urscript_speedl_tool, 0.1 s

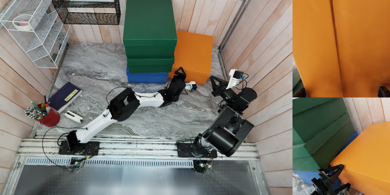R 334 649 477, -49 -1 87, 79 42 45, 0. L 203 777 603, 28 12 95, -12 99 -9, 80. Camera 860, 0 87 49, 100 0 0

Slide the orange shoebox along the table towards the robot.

speedl(in_tool([0.003, -0.001, 0.000, 0.00, 0.00, 0.00]), a=5) # right
rq_move(255) # right
speedl(in_tool([0.000, 0.000, 0.000, 0.00, 0.00, 0.00]), a=5) # left
rq_move(29) # left
